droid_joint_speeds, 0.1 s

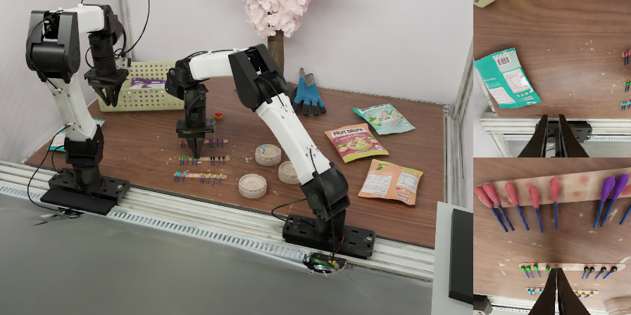R joints 61 140 119 -74 -4 42, 211 95 21, -12 -4 -99, 30 -95 0, 4. L joints 10 75 61 -74 1 11, 212 343 141, 4 0 -100, -1 -100 0, 15. Camera -916 -390 828, 79 26 -56, 31 -95 0

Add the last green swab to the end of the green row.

[0.00, 0.00, 0.00, 0.00, 0.00, 0.00, 0.97, 0.00, 0.00, 0.00, 0.00, 0.00, 0.00, 0.83]
